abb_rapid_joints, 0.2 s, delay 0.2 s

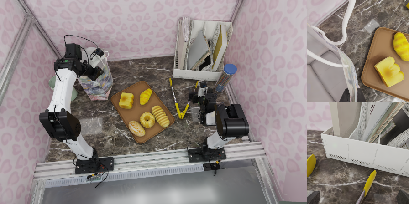R joints -5 88 13 62 -7 -4, 372 -315 105, 97 4 -24, 5 -100 5, 93. L joints -2 101 105 -62 22 37, 435 227 256, 47 -40 -79, -69 -72 -5, 10. Camera -176 -10 979, 48 -3 -88, -9 -100 -2
T_ROB_R: MoveAbsJ [-5.5,88.4,13.5,61.6,-7.0,-4.2], vmax, fine, tool0;
T_ROB_R: g_MoveTo 92.6;
T_ROB_L: MoveAbsJ [-2.4,101.4,105.0,-61.8,22.1,36.9], vmax, fine, tool0;
T_ROB_L: g_MoveTo 10.3;

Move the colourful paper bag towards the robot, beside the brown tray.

T_ROB_L: MoveAbsJ [-1.1,78.9,82.9,-56.4,14.8,25.7], vmax, fine, tool0;
T_ROB_L: g_MoveTo 4.8;
